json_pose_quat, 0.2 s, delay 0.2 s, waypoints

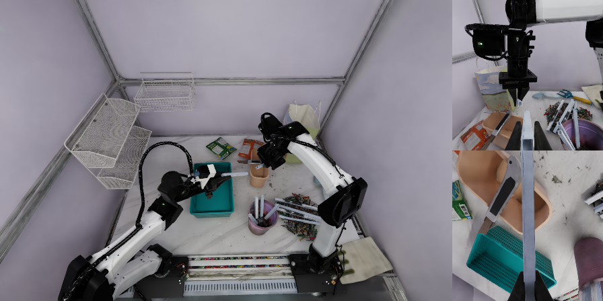R 338 -119 232, 20 14 -97, -80 -54 -25, 9. L 225 46 328, 33 -94 7, -92 -33 -20, 9. Camera -127 53 877, 65 -1 -76, -2 -100 0
{"right": {"position": [0.338, -0.119, 0.232], "rotation": [0.111, -0.876, 0.466, -0.055], "gripper": 0.009}, "left": {"position": [0.225, 0.046, 0.328], "rotation": [0.363, 0.512, -0.449, 0.636], "gripper": 0.009}}

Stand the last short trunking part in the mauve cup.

{"right": {"position": [0.337, -0.179, 0.212], "rotation": [0.135, -0.969, 0.173, -0.112], "gripper": 0.007}, "left": {"position": [0.203, -0.034, 0.288], "rotation": [0.215, 0.690, -0.501, 0.477], "gripper": 0.007}}
